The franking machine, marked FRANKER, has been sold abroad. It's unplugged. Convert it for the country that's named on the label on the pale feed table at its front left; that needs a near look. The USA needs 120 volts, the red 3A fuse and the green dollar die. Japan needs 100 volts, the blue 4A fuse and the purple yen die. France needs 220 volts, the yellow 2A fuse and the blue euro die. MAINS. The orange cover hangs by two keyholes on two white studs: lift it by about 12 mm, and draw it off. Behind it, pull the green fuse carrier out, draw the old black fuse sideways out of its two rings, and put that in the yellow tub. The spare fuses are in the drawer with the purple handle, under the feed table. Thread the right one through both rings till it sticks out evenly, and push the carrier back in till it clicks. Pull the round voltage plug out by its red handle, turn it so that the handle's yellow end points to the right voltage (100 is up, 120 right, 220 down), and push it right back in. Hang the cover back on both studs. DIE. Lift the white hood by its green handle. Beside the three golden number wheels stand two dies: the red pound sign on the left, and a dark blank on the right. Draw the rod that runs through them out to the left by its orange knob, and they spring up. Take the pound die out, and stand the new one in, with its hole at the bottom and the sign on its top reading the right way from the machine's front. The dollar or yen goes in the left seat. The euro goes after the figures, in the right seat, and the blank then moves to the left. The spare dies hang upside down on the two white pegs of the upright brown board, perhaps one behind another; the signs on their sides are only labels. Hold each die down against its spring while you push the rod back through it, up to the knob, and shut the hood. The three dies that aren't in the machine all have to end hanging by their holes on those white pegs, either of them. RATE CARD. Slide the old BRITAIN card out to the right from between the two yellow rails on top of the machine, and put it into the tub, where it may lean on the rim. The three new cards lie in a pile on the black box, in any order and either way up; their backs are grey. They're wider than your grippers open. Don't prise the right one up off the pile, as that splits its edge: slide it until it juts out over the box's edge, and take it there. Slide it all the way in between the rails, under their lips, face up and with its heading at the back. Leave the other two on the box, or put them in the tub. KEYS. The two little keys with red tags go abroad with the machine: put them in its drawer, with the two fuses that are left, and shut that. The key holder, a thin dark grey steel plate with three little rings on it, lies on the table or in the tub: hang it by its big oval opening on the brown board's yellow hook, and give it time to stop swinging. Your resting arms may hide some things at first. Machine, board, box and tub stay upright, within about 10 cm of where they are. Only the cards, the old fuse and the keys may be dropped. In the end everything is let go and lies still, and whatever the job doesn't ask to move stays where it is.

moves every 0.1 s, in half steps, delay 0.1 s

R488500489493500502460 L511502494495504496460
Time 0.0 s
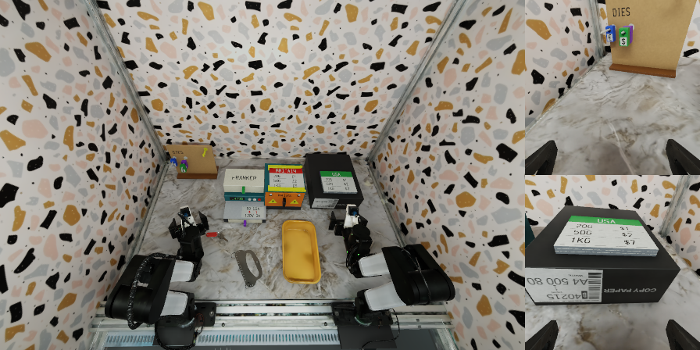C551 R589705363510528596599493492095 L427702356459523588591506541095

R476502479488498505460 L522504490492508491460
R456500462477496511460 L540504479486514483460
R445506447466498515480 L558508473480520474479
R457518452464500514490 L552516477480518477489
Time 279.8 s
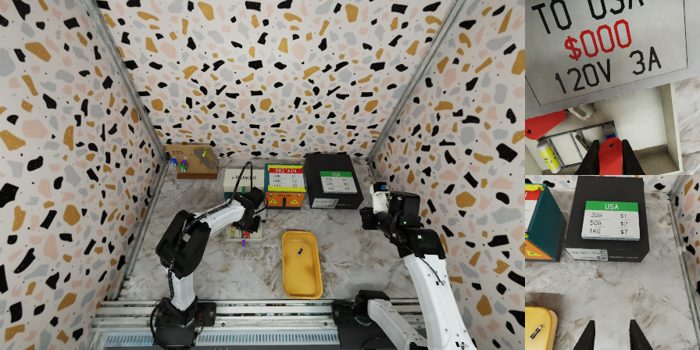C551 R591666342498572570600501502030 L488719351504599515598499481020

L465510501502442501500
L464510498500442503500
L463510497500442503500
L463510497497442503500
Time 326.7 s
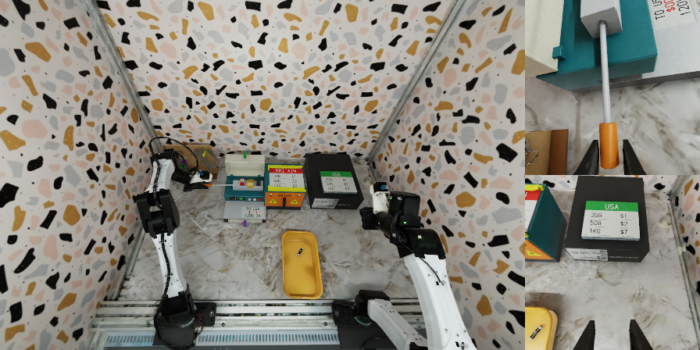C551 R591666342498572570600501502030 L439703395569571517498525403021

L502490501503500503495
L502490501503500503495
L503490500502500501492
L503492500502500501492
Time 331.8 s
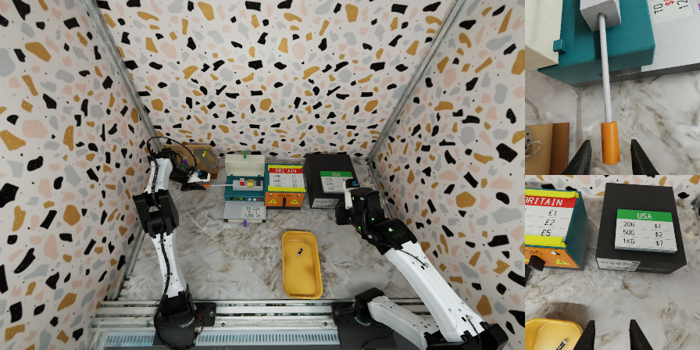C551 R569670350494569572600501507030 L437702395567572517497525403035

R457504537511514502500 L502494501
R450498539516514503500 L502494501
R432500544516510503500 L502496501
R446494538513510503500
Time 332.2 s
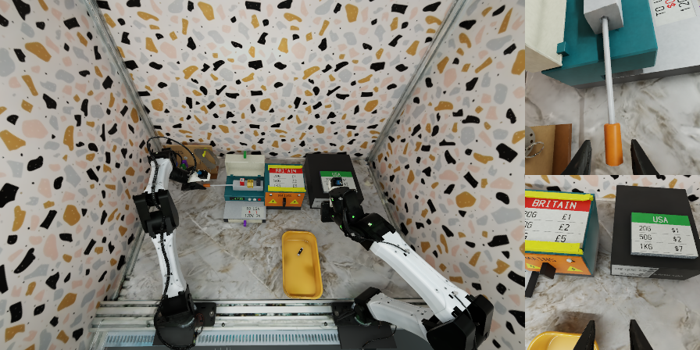C551 R559673354496568573600500506030 L437702395568571518498526404035

R449486540517512504500 L500486494
R442476545519512506500 L498476490
R425478549522510506500 L496466486
R443482541517510504500 L499464486
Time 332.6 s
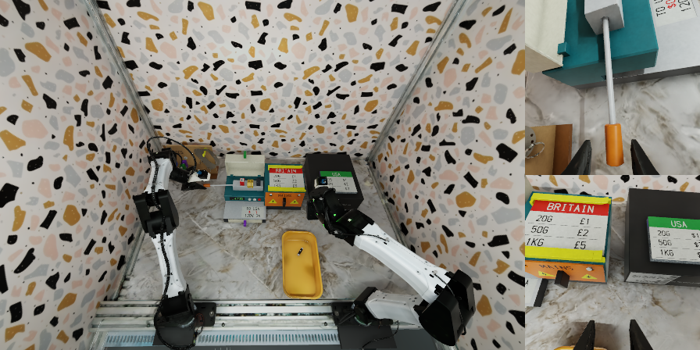C551 R549676358496566575600500505030 L437702395568571518498526403035

R447484539517510504500 L496448483498498499500
R443480541517510504500 L495434482498496499500
R427482547519510506500 L494422479498494499500
R440486538514508505500 L497432479
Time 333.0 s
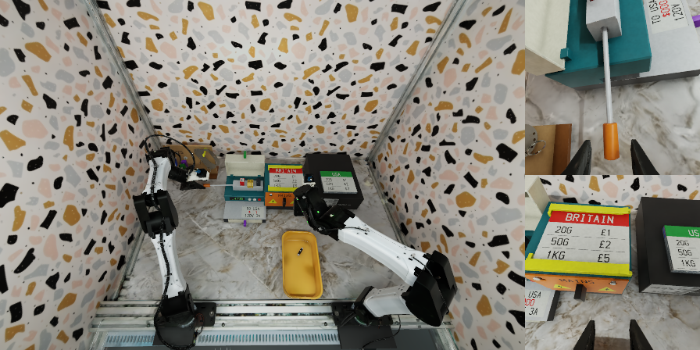C551 R539677364497563578600500505030 L437698394568571517499524403035

R444490536516508503500 L501444480493490496500
R440486538516510503500 L504456483487486494500
R424486545517508504500 L506464487481480491500
R440488535514508505500 L504468490485484492500
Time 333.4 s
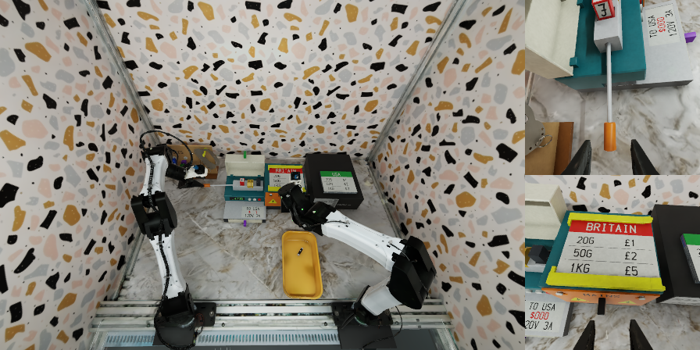C551 R528679369497560580600500504030 L437692392569570517504520402035

R444492534514508502500 L505464491485482492500
R442490537516510503500 L505462491485480492500
R425490543516508503500 L505460491481476491500
R441494531513508503500 L505464491485480492500
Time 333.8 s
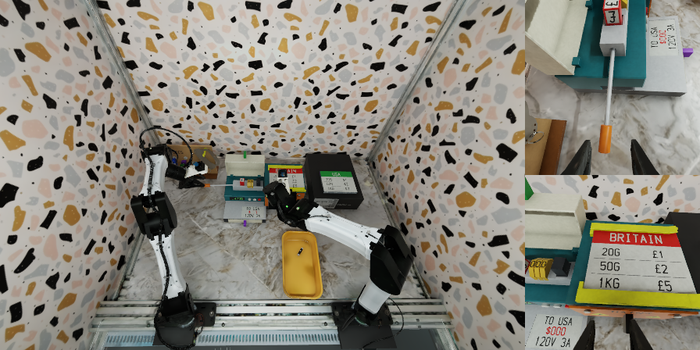C551 R517680374497557582600500504030 L438690391570569518513511402035

R444496531513508501500 L506470490482480493500
R441494534514508502500 L508474488481478491500
R425494541516508503500 L508474488479476490500
R442498529513508501500 L506476490484482491500
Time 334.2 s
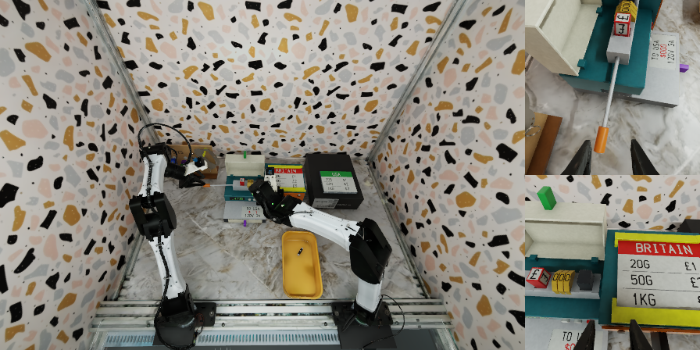C551 R506681379497553585600501503030 L439688390571568519524502403035

R444500528511508499500 L505474497485482492500
R441498531511508499500 L507476495484480491500
R430498537513508501500 L508474494481478491500
R448508523508506497500 L507474492485482492500
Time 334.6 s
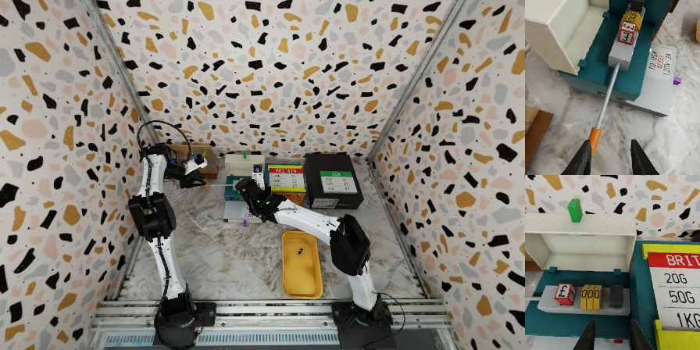C551 R495681384496549587600503503030 L440686389572567519533491406035

R453516520507506495500 L507474495485482492500
R456514520505508494500 L507476495485482492500
R451506523508508497500 L507478495485482492500
R457510518508508494500 L504478495490484494500
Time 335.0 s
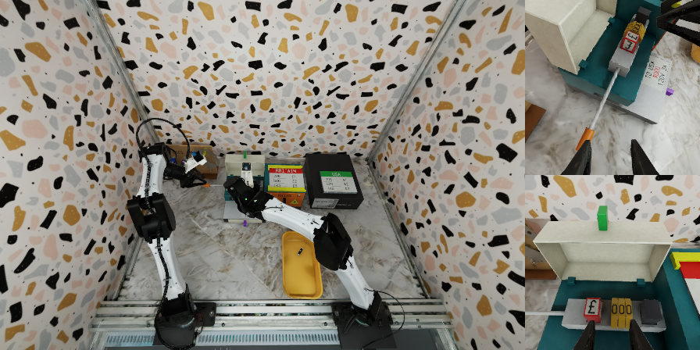C551 R484683389496545589600504503030 L441684388573565520541481411035

R470516511505506491500 L503478497491488495500
R486512504502506491500 L507474495485482492500
R500510500501506493500 L509472492478476489500
R507504498501506493500 L511468491472472486500
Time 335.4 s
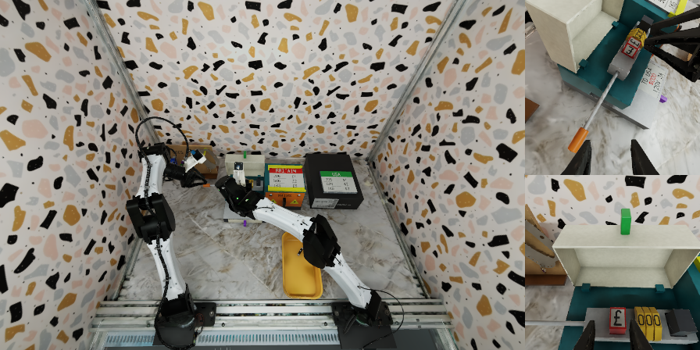C551 R478684391496543590600504503030 L441683387574564520547472417035

R507502498501506493500 L511466491472470486500
R506502500502506494500 L508470494476474487500
R506504500502506494500 L509474492476474487500
R504508498501504496500 L508474494476476487500
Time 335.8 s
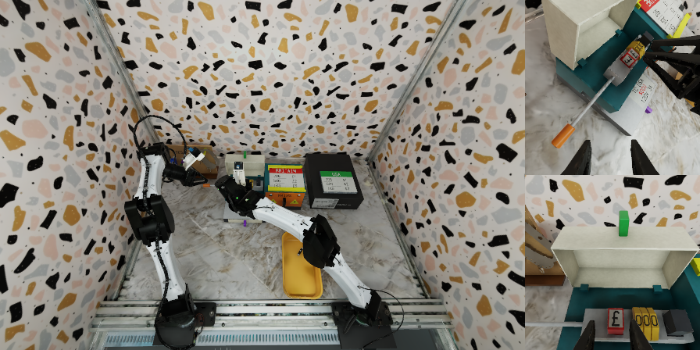C551 R479683391497543590600503501030 L443680386575562521556457429035

R503510497 L508476494478478489500
R500504497 L505478497487484491500
L504484498494490495500
L503486500
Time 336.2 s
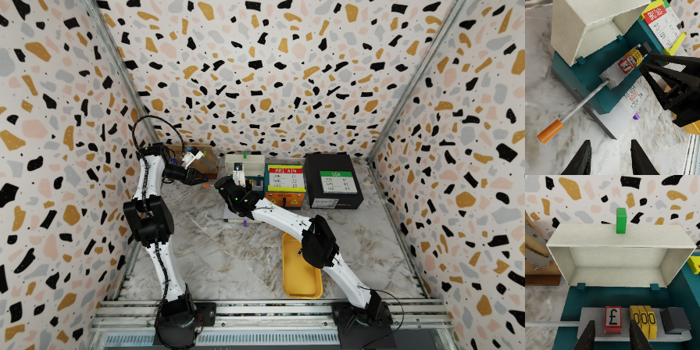C551 R479684391499543590600501500030 L444678385576561522560446441035

L502486501
L502488501
L500488500506502502500
L501488498
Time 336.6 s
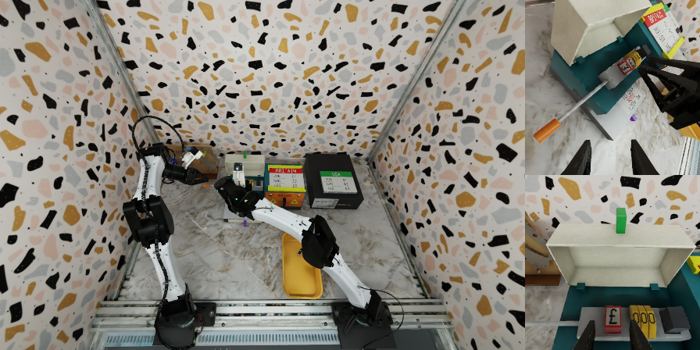C551 R479684391500543590600501500030 L444678385577560522560444443035

L500492500
L500494500
L500496503
L500496503
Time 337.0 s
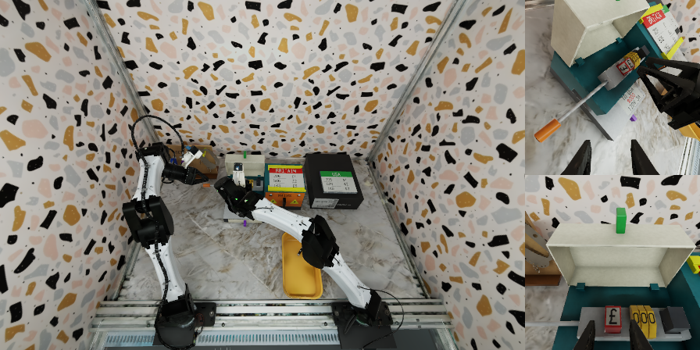C551 R479684391500543590600501500030 L444677385577560523560445442035

L500496503
hold
hold
hold
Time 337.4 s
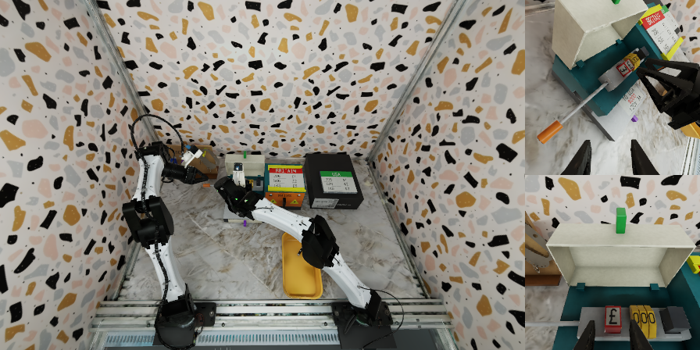C551 R479684391500543590600501500030 L444676385576560524560446441035

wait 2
R499506504
R499510507
R500522516
R499532523503502500500
R499534526
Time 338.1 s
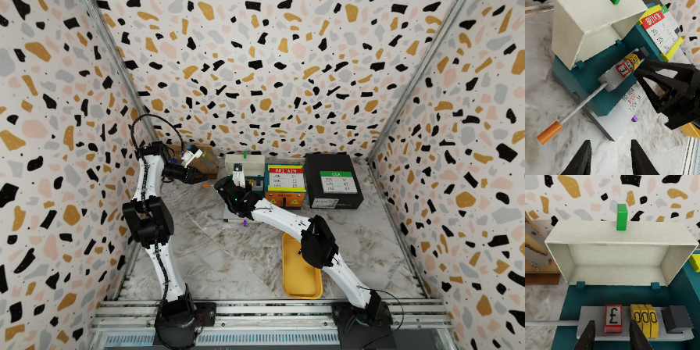C551 R479686391500543590600501500030 L444676385576560523560447441035

R499532528
R503520527 L500500497493494499507
R506512529 L502498494488490495507
R507502525 L506494490477482490500
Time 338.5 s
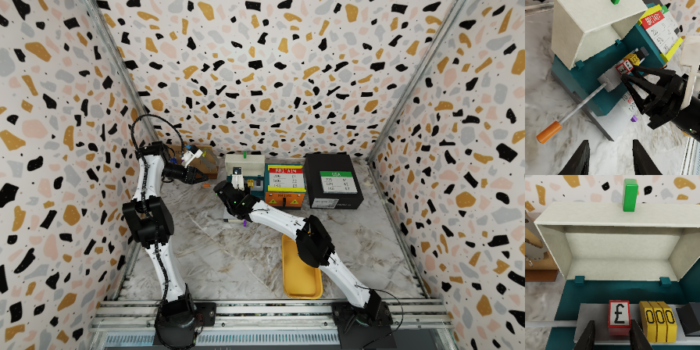C551 R478693393500543590600500500030 L444676385576560523560446442039

R504498520 L509488487468476485500
R502496515 L512484484463470481500
R502494513 L513482482460468479500
R502494513502498501494 L516480482457468476500
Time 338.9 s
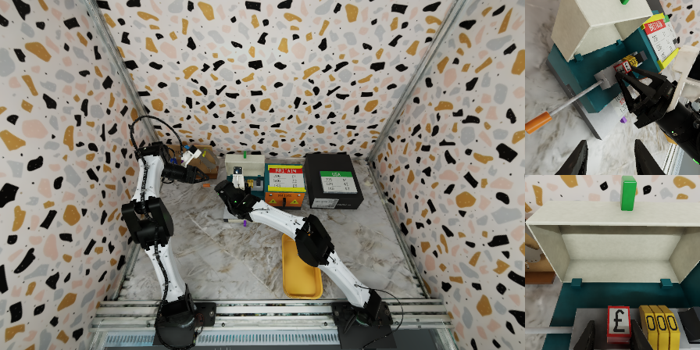C551 R478693394501543590600501499030 L445675383577560523563435457041

R502494513502498501494 L515478486459466474500
R504494511502500501488 L517480486457466473500
R501496508502500501488 L517482483456468475500
R497498503502498501489 L516480488457468476500
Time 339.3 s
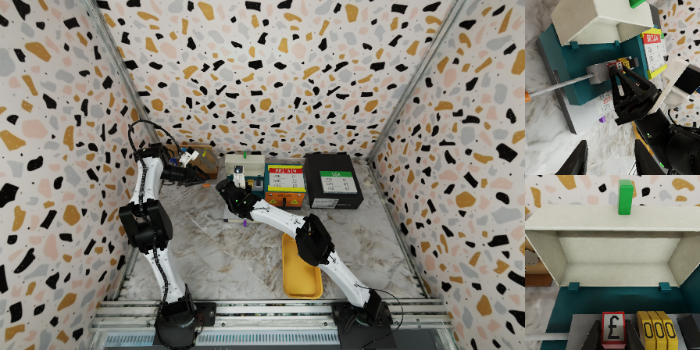C551 R479693396501542591600500499020 L447672381579557523561423481041

R494498500500498503491 L516480488457468473500
R494498500500498503494 L516482485456468475500
R494498500500498503494 L515482486454470473500
R494498500500498503504 L515482486456470475500
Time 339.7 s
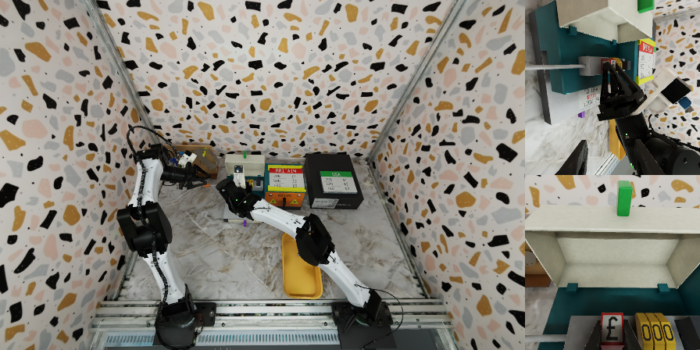C551 R479693396501542591600499499018 L449669379580555524555417507041

R494498500 L515482486454470473500
R494498500 L514484483454470473500
R494498500 L516480485454472473500
R494498500 L516482485454472473500
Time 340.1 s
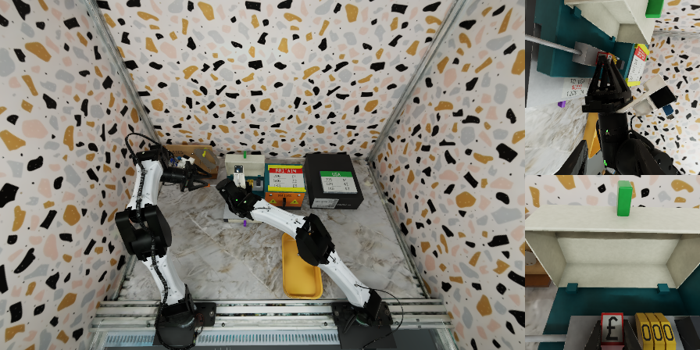C551 R479693396501542591600499499018 L450666377582551524544416532041

R497498500 L515482486453472472500
R497498500 L516484485453472472500
R497498500 L513484485453474472500
R497492500 L513484485451474474500
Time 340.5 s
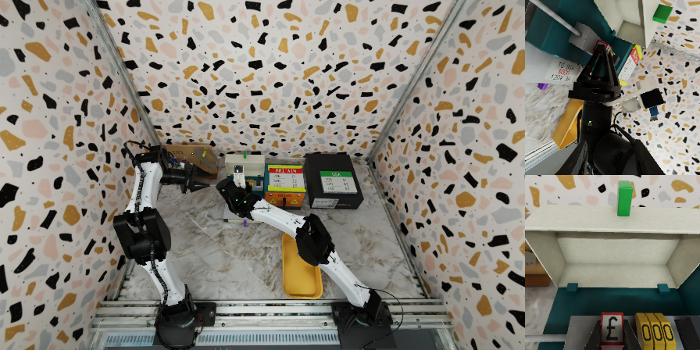C551 R479693396501542591600499499018 L452664375584548524529421554041

R497488500 L515484486451474474500
R497476500 L516484485450476472500
R497464500 L517484483450476472500
R497448500503500503500 L514484483450476472500
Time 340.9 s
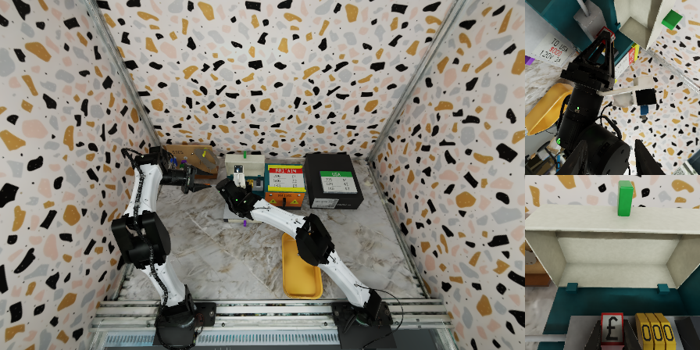C551 R479693396501543590600499499018 L454661373586545525514433573041

R498432499507500504500 L514486483448476471500
R497412497516502506500 L514484483448478471500
R498396496520502507500 L513486485448478471500
R501398498522502508500 L514486483447478472500
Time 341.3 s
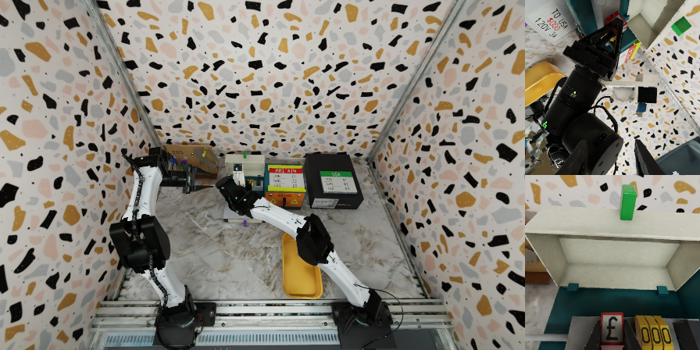C551 R479692396501544590600497501018 L455658371588541525499450586041

R501400498521504510500 L514488483447480472500
R499394492521502521500 L512490489460484479500
R498388485522500530500 L508496494472490483500
R492374469524496545500 L504502495484494488500
